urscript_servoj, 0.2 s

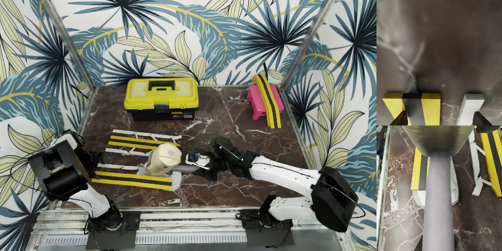R joints 47 72 37 -14 -26 -27, 167 -18 108, 8 73 -68, 99 -12 -1, 25. L joints 33 95 52 -54 10 -50, 209 405 20, -3 -21 -98, 99 -13 0, 66. Camera -140 24 891, 56 -2 -83, -2 -100 1
servoj([0.8156, 1.2539, 0.6462, -0.2422, -0.4460, -0.4655]) # right
rq_move(181) # right
servoj([0.5753, 1.6524, 0.9034, -0.9444, 0.1665, -0.8663]) # left
rq_move(62) # left

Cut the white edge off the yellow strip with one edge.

servoj([0.6435, 1.0562, 0.5735, -0.4279, -0.5993, -0.6594]) # right
rq_move(255) # right
servoj([0.5755, 1.6930, 0.8650, -0.9241, 0.1074, -0.8576]) # left
